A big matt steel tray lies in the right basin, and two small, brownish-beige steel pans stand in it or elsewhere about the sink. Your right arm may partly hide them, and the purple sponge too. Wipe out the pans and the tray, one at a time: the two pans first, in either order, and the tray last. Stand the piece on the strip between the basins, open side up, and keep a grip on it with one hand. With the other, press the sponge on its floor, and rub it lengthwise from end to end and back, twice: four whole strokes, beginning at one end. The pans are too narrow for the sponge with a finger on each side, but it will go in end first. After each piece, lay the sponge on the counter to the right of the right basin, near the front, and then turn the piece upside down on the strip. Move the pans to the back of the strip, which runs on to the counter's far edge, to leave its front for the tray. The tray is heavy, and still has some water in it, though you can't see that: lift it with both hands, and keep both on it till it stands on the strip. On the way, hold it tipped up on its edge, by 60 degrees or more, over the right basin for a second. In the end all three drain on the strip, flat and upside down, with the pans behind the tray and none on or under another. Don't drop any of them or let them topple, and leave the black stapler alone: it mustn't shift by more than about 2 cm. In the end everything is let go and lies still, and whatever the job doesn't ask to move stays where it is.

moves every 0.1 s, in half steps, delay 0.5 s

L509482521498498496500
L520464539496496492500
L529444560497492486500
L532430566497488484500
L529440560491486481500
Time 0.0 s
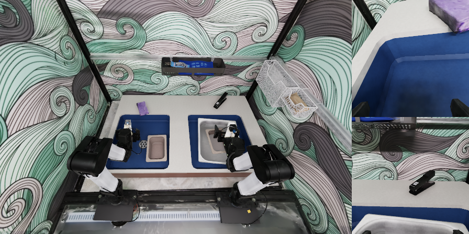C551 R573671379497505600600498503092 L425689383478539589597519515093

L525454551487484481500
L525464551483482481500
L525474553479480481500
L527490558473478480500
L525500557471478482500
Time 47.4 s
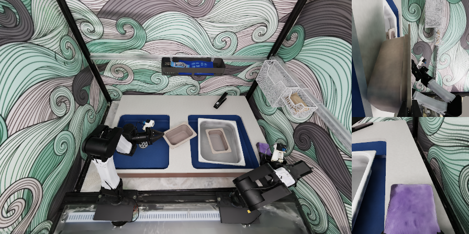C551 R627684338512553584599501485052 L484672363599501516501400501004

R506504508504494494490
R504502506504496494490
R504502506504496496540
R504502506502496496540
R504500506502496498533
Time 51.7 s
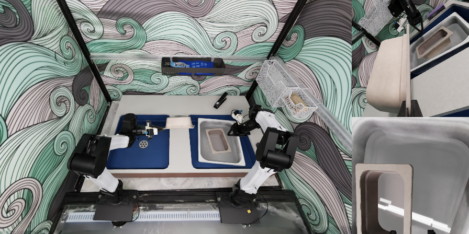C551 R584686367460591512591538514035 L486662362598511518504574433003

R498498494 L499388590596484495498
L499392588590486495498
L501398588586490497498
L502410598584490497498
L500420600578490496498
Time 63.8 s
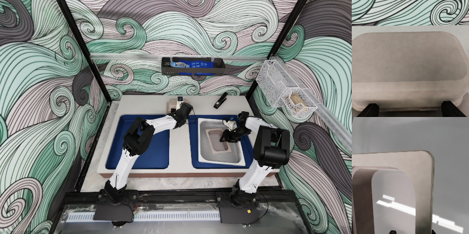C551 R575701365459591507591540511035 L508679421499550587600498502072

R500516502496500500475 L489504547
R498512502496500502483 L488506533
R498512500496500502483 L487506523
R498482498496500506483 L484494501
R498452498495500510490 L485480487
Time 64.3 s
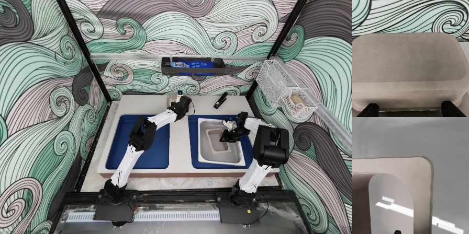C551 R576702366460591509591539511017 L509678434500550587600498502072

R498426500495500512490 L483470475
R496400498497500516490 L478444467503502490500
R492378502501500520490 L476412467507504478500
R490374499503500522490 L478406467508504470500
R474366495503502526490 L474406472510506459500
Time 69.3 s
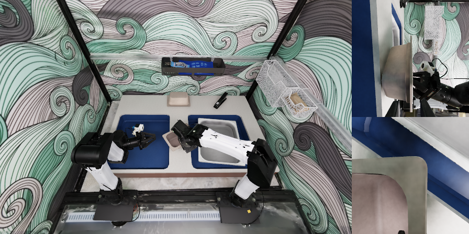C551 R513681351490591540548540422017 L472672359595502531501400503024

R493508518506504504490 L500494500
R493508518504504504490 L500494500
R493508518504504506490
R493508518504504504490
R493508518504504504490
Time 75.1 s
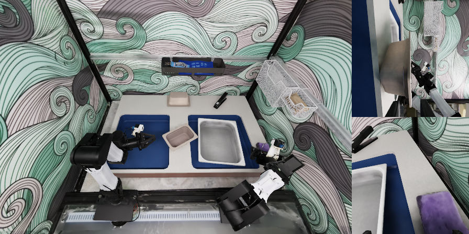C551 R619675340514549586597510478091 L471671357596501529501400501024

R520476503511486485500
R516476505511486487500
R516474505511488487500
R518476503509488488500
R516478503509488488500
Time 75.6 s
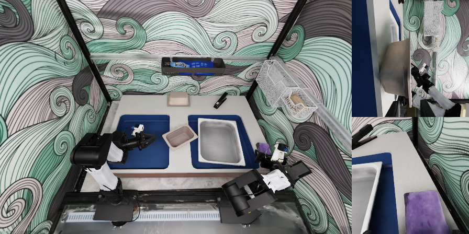C551 R624678337512548587598507482091 L471671357596501529501400501024

R510478505509490490500
R502480506508490492500
R498480508508490494500
R498480508508492494500
R498482508508492496500
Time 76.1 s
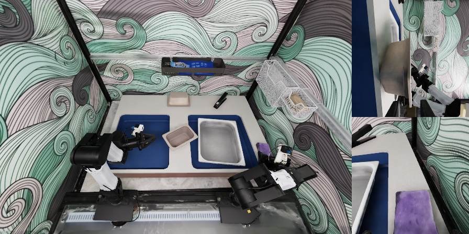C551 R628678336512546588599504484091 L471671357596501529501400501024

R498482508506494496500
R500484508506494496500
R502486506504496498500
R502492504
hold
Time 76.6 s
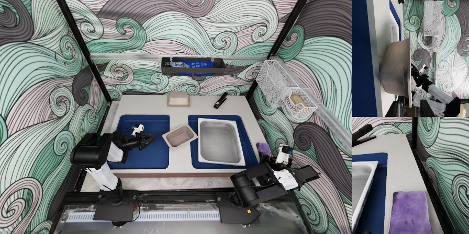C551 R628677336512545589599502486091 L471671357596501529501400501024

hold
hold
hold
R501522510 L528502504500506500500
R503544522 L556502505500514500500
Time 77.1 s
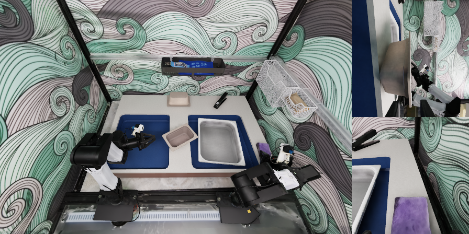C551 R628675337510542590599501489091 L471671357596501529501400501024

R501562520 L570502510500520500500
R501570510 L567498520502518498500
R508552500498506498500 L547498523502512498500
R508538500498506496500 L535500518500508500500
R504524498498506496480 L521496511
R502518498498504500480 L511494511
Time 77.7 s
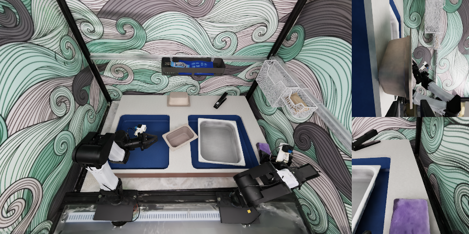C551 R628679339507542591600502491091 L478672356598501521501400502024

R498514498498504502488 L506498508
R496516498496504504500 L504496508
R496514498496504504500 L504496508
R494516496496504506500 L504496508
R494514496496504504460 L504496506504500498489
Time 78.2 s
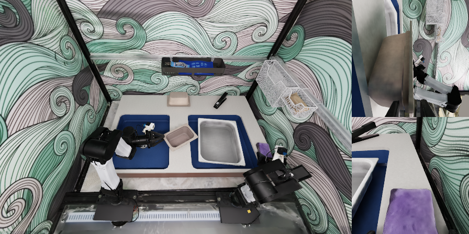C551 R629685340509541591600499490071 L485672358599501515501400503024

R494512498498502504460 L502500504504500500489
R498506498498502502460 L500500502502500500494
R498506498498502502460 L500498500
R498506498498502502460
R498506498498502502460
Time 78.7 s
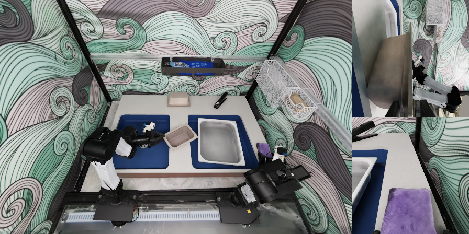C551 R629686340510541590599500489055 L485672359599501516501400502019

R490476499496502504490 L500498500502500500487
R484446499494504506490 L500498500502500500487
R482434501494504506490
R466436506491506512490
R443452509485510517490
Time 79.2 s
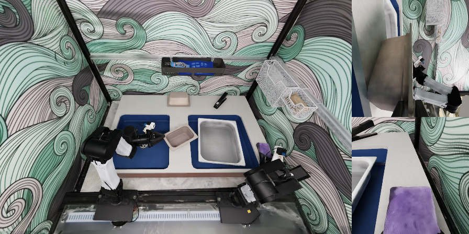C551 R629686340510541590599500489052 L485672359599501516501400502013

R429464508483514523490
R430462506481518523490
R434464504479522525490
R438464505477524525490
R438462503477526525490
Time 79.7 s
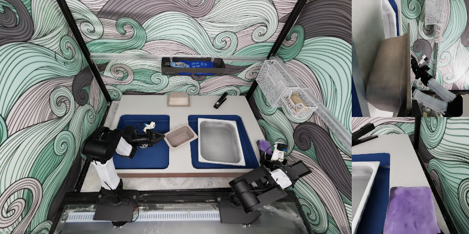C551 R623678340511547588599501486052 L486671359599501515501400500003

R440462503477530523490
R446460501479530521490
R448460501481532521490
R450456501481534519490
R450456505483532519490
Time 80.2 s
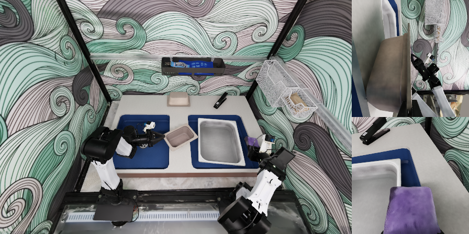C551 R604672343508560580598511482052 L486671359599501515501400500003

R449458509483532519490
R449458509483534519490
R447456511485532517490
R443452513487532517490
R441454513487530519490
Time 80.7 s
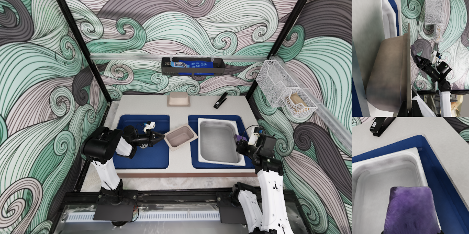C551 R586667345504573568595519474052 L486671359599501515501400500003

R441454513487528519490
R437456512487528519490
R433458512485526521490
R433458512485524519490
R431462514483522521490
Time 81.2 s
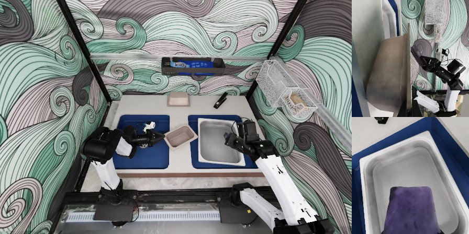C551 R571663346502583556589524461052 L486671359599501515501400500003

R425464512481520521490
R425468510481518523490
R419470507479518523490
R417472507477518525490
R417472507477516525490
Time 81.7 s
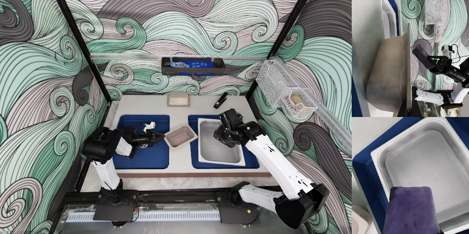C551 R556658349498590544581527449052 L486671359599501515501400500003

R416476505475518525490
R414478503470518526490
R420480504473516525490
R424486502471516524490
R430488498471514522490
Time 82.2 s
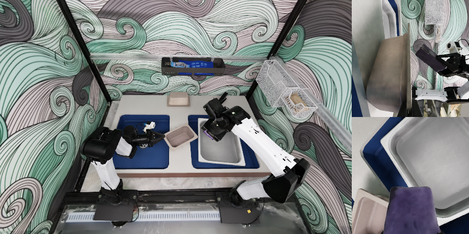C551 R540653352491594532573528438052 L486671359599501515501400500003

R434488498473512521490
R450490497479510517490
R460492496481508515490
R466494496481508513490
R466492500483506513490
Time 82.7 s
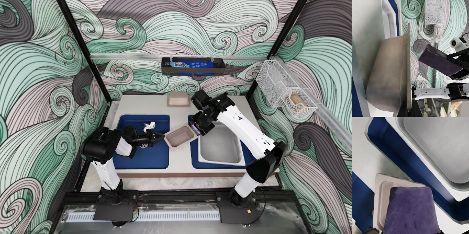C551 R524651355481596519562527426052 L486671359599501515501400500003

R468496500485504511490
R472496498487504509490
R474494499489502509490
R476494499489502509490
R476494501489502509490
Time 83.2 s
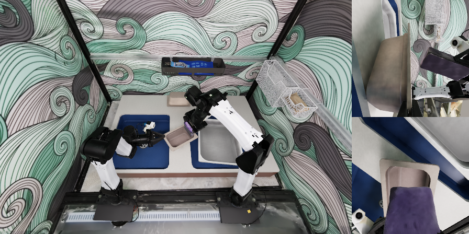C551 R516651356474596510555523420052 L486671359599501515501400500004

R480494499492502508490
R486494499494500506490
R490494497496500506490
R492494500
R494494500
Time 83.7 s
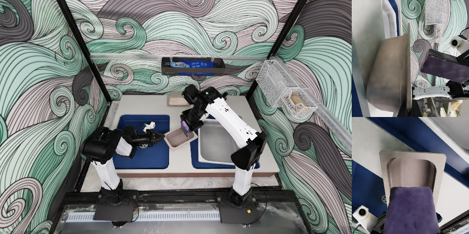C551 R512651356470595505552520417052 L486671359599501515501400500004

R494496500
R496496502
R498496502
hold
hold
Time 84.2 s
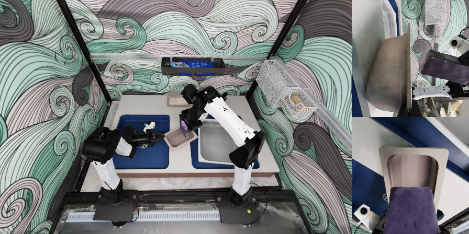C551 R511651356469595504551520416052 L486671359599501516501400500004

hold
hold
hold
hold
hold
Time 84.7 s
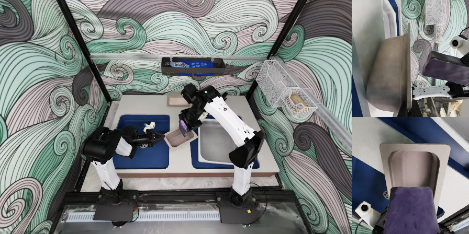C551 R510650355467594503551520416052 L485671359599501516501400500004

R503530510494496492490
R507558520487492485490
R509558519487492485490
R515568519485496485490
R519566517487496485490
R517548511491498489490
R519566511489498487490
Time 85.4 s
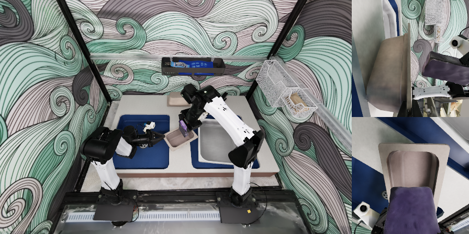C551 R510653356469595500552517416052 L485671359599501516501400500004

R521576513491498485490
R523574515497498486490
R525570519501500488490
R525548519504500492490
R529532518504500492490
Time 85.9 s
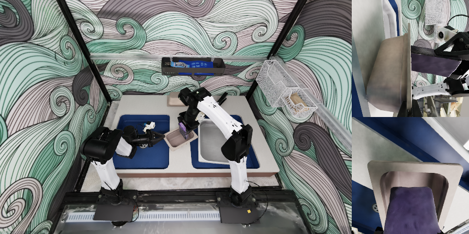C551 R512664360476597491554506416052 L485671359599501516501400500004

R502520498500500498490
R477516481498500504490
R477516479
R456516465494500508490
R431518452489500511490
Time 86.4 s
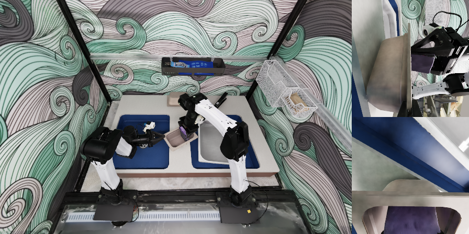C551 R513674361479597487555501416052 L485671359599501516501400500004

R415518441485500517490
R398518430481498521490
R388520424478498527490
R388522424474498529490
R396522426474498529490
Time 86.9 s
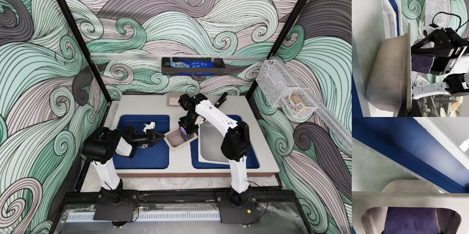C551 R512674361479597489554502416052 L485672359599501516501400500004

R406524433472498526490
R454526461479498515490
R499524490486500505490
R526524507490498497490
R551522523494498492490
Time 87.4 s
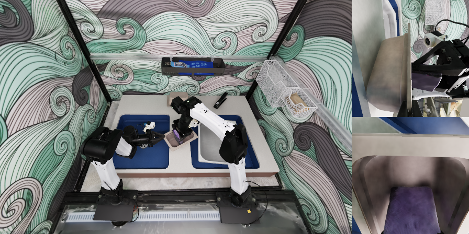C551 R501673354473596489554505416052 L485672359599501516501400500004

R570522534501498486490
R584522543505500480490
R597522550510500472490
R609522554512498467490
R609522554514498465490
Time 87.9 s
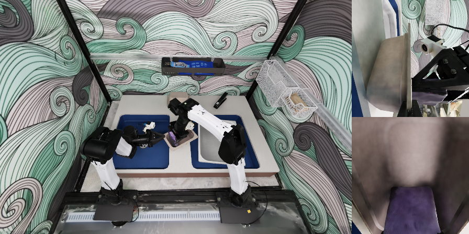C551 R497674352467593483554504416052 L485672359599501516501400501004

R597524548514498465490
R580526537512496469490
R532524506505496478490
R495524486501498486490
R475522473496500492490
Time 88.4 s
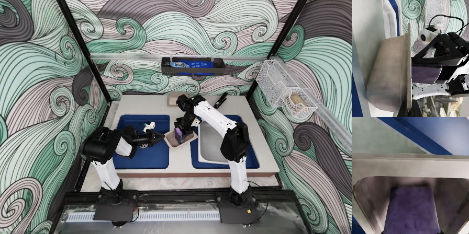C551 R509673360469594485553504415052 L485672359599501516501400501004

R454522461494500500490
R433520448488500507490
R421518439483500513490
R404520426479500519490
R390520418477500523490
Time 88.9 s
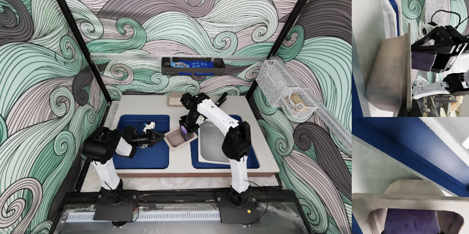C551 R513674362476596489555504417052 L485672359599501516501400501004

R390522418475500525490
R400522424472498526490
R412524431473498525490
R458524462477498515490
R501524488484500503490
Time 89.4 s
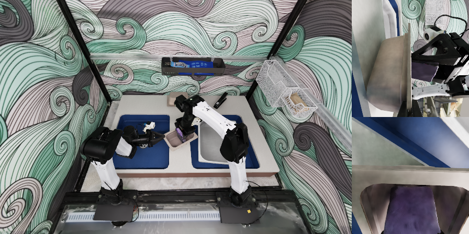C551 R505674358476597491554505416053 L485672359599501516501400501004

R526524505488498497490
R551522519494498492490
R570520532501498486490
R584520539505498480490
R599522548510500472490
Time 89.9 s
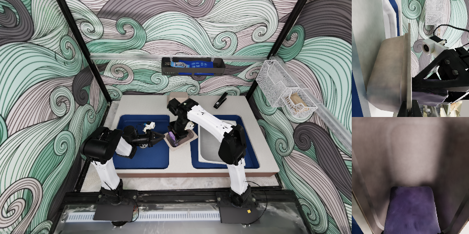C551 R497674352469594486554505416053 L485672359599501516501400501004

R611522554514500467490
R611522554516498465490
R603522550516498465490
R592522543516498465490
R555494519512498469490
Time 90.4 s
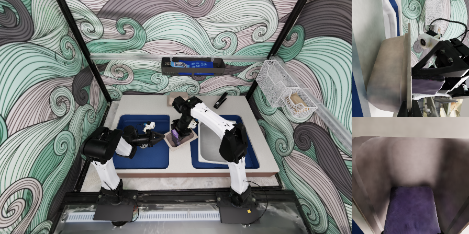C551 R502674356466592483554504416053 L485672359599501516501400501004

R522466499509498474490
R507428482515498489490
R498398470522500503490
R508380468527502514490
R518360469531504522490
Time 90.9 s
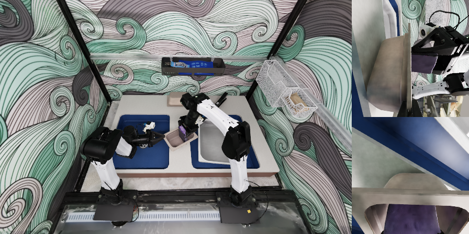C551 R512673362472595486554504416053 L485672359599501516501400501004

R519388477525504517490
R515432485515504511490
R507474490504502504490
R504494494
R504494494
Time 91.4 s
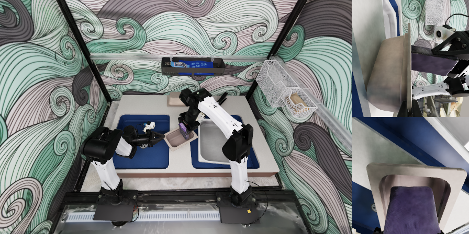C551 R512658360471596497555514418053 L485672359599501516501400501004

R504496496
R504496496
R504496496
R504496496
R504496496
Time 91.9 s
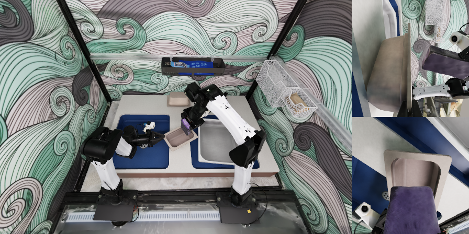C551 R513650358467594502555521419053 L485672359599501516501400501004

R502494498
R502494500
R500496500
hold
hold
hold
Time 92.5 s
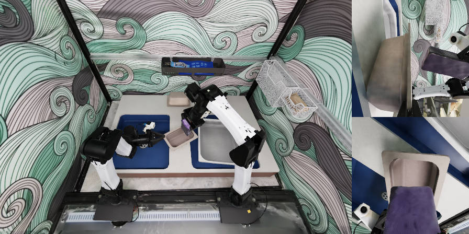C551 R514650357467594502554521418053 L485672359599501516501400501004

hold
R526502495515496491490
R557506491527490483490
R579506490539486478490
R586498501549482477490
R585502515553482475490
R583508521552480471490
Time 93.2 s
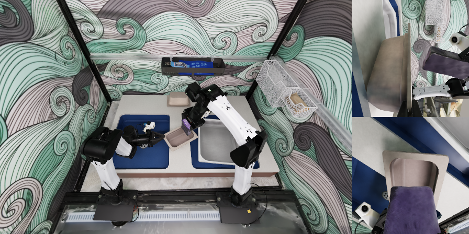C551 R514650357467594503554521418053 L485672359599501516501400501004

R583514525552480469490
R583512527552480469490
R585512527552480469490
R583508529554480469490
R580508531552482469490
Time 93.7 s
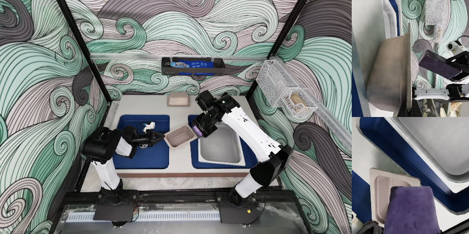C551 R532652351479595521563530429052 L485672359599501516501400501004

R580506531552482469490
R580504533550482469490
R580504531548482467490
R578502530548480467490
R576502530546480467490
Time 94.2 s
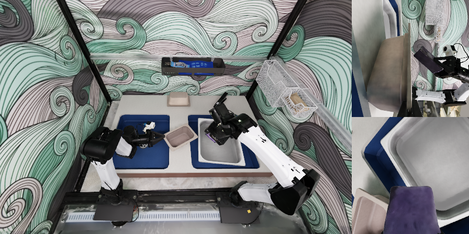C551 R550657349490589544575536444052 L485672359599501516501400501004

R575502528544480466490
R571500528542478468490
R567500526538476470490
R565498526538476470490
R561498523536472470490
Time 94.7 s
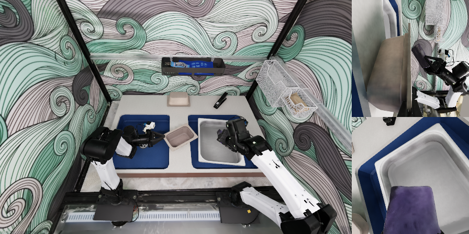C551 R568663348500577564584534458052 L485672359599501516501400501004

R559496521534470470490
R559494521532470470490
R555494521530468470490
R555494517528466470490
R555492515528466468490
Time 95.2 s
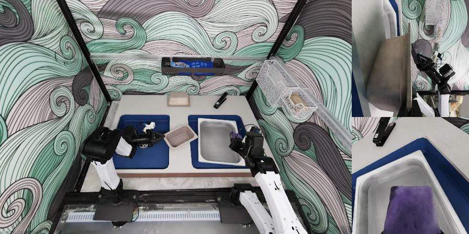C551 R586669347509564577590528466052 L485672359599501516501400501004

R557494513524466469490
R557498513520468469490
R560496509518468469490
R562496503518472467490
R564496498516474467490
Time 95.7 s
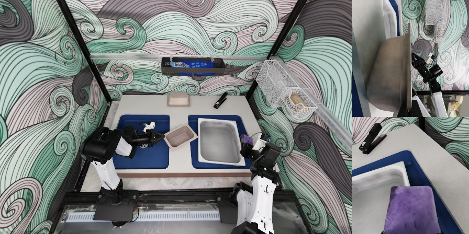C551 R604674345514554583594519471052 L485672359599501516501400501004

R562492497512476467490
R544486504512476471490
R540480506512478471490
R538478508512482473490
R540486504509486478490
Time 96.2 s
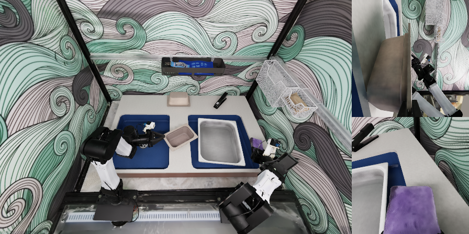C551 R618680342513550585597512478052 L485672359599501516501400501004

R530492508507488482490
R519494511507488484490
R511496513507488484490
R511500513509490488490
R507502510507492490490
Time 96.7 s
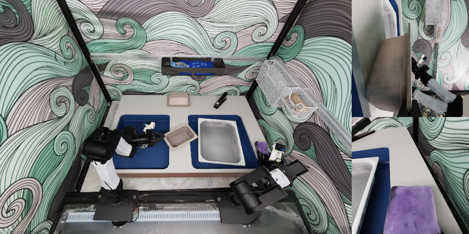C551 R626683339512549586598505483052 L485672359599501516501400501004

R504506508506492494490
R500510508506494494490
R500510508506494496490
R500508508506494496490
R500504506504494498490
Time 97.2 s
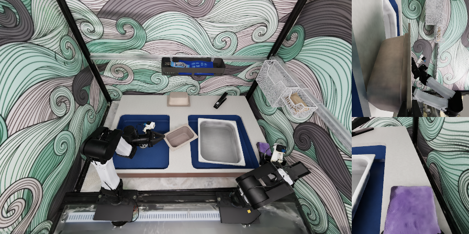C551 R628685340513548587599500486053 L485672359599501516501400501004

R498504506504494500539
R498504506502494500539
R498504506502494500533
R498502504
R500496504
